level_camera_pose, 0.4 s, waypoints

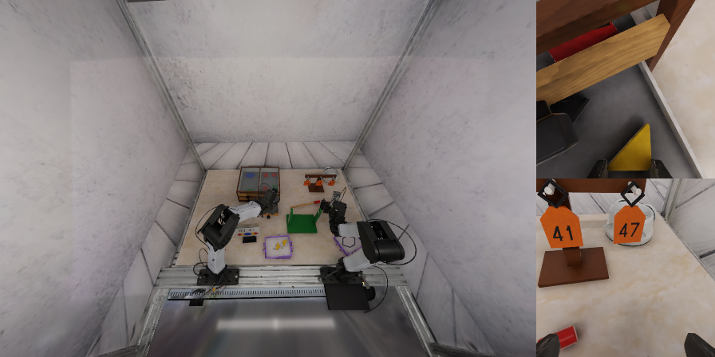R 394 807 503, 25 37 89, 97 -8 -24, 88. L 18 846 490, 25 83 50, 89 0 -46, 29. Camera 902, 0 76 65, 100 0 0
R599702376525537589597492476088 L505711372525583550589500454029

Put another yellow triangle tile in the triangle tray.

L507694351544583534561501421018
